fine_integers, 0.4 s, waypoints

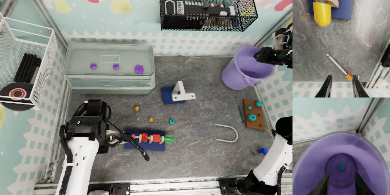R 580 -447 215, 63 -14 -76, -21 -98 1, 41. L 203 315 128, -2 8 -100, -100 -3 2, 29. Camera 127 179 750, 40 -8 -91, -4 -100 7
58040,-44668,21457,28600,-3068,10515,4105,20276,31535,12799,-22189,21633,1027,2921

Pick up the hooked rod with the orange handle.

57167,-44424,24079,28348,-2999,11114,4124,17656,36993,11018,-24911,19086,1073,2790
